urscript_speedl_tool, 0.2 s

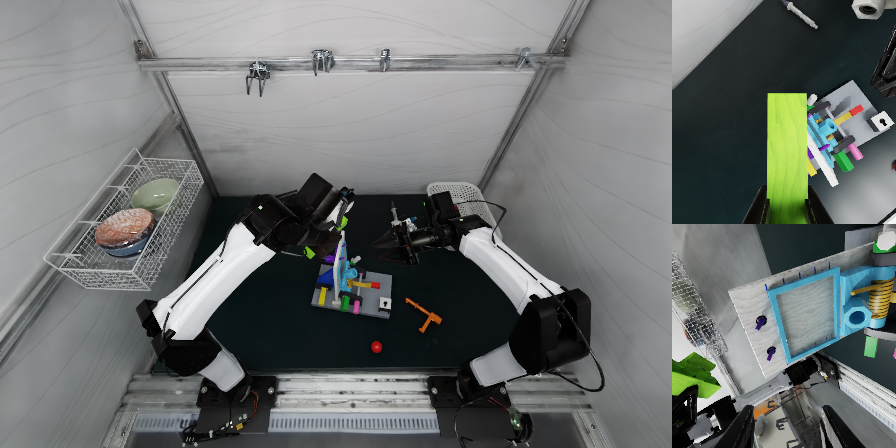R 113 609 418, -90 43 1, 41 87 -29, 41. L -28 521 405, 25 80 54, 73 21 -65, 22. Camera 862, -1 76 65, 100 1 0

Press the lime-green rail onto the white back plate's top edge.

speedl(in_tool([0.000, 0.000, 0.000, 0.00, 0.00, 0.00]), a=5) # right
rq_move(143) # right
speedl(in_tool([-0.003, -0.024, 0.081, 0.15, -0.22, -0.98]), a=5) # left
rq_move(255) # left
